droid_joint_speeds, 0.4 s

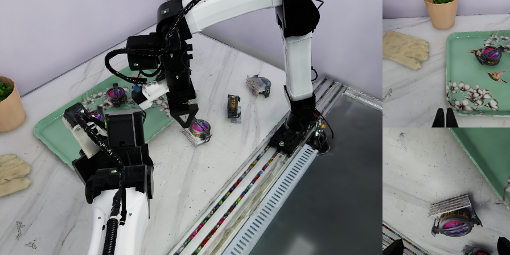R joints 42 108 90 -76 -5 -9, 232 -62 111, -11 1 -99, 78 -63 -9, 92. L joints -43 50 30 -19 -40 -22, 261 202 171, 88 5 -47, 2 -100 -7, 0. Camera -127 331 648, 43 -51 -75, -76 -65 1

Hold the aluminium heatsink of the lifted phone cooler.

[0.11, -0.11, -0.25, 0.21, 0.11, -0.40, 0.00, 0.18, -0.14, -0.02, -0.06, 0.15, 0.13, 1.00]
